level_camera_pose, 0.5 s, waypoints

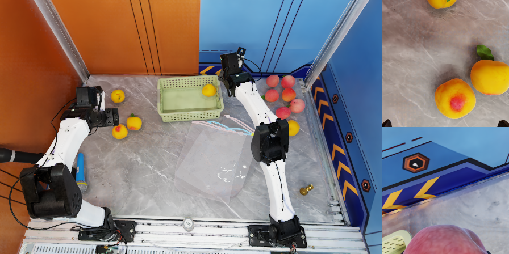R 175 769 732, 17 61 77, 94 14 -32, 54. L -344 778 506, -5 84 54, 100 0 9, 82. Camera 933, -1 86 51, 100 1 0
R544692433517561577594514468054 L414695376495584554600500509082

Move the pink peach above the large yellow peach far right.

R569697438537556574587507451050
